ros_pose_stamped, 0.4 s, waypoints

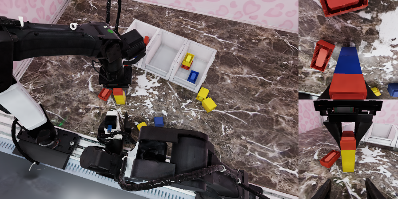R 125 95 56, 96 26 -14, 26 -97 1, 54. L 221 122 72, 0 0 -100, 28 -96 0, 32. Camera -93 -75 714, 42 11 -90, 27 -96 1
right_pose: {position: {x: 0.1253, y: 0.0950, z: 0.0557}, orientation: {x: -0.746, y: -0.102, z: -0.652, w: 0.084}}
right_gripper: {position: 0.0542}
left_pose: {position: {x: 0.2206, y: 0.1218, z: 0.0722}, orientation: {x: 0.990, y: 0.141, z: -0.002, w: 0.002}}
left_gripper: {position: 0.0318}

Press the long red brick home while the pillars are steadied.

right_pose: {position: {x: 0.1254, y: 0.0948, z: 0.0556}, orientation: {x: -0.747, y: -0.103, z: -0.652, w: 0.084}}
right_gripper: {position: 0.0549}
left_pose: {position: {x: 0.2210, y: 0.1213, z: 0.0727}, orientation: {x: 0.990, y: 0.141, z: -0.001, w: 0.003}}
left_gripper: {position: 0.0699}
